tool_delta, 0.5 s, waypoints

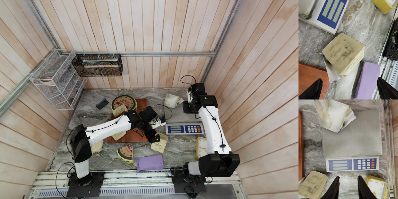R 244 635 442, 2 89 45, 100 -2 -2, 27. L 36 739 322, 49 87 -2, 40 -24 -89, 93. Camera 890, 0 77 63, 100 0 0

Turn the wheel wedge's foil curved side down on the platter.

R496495495504501498499 L515514507508520416501
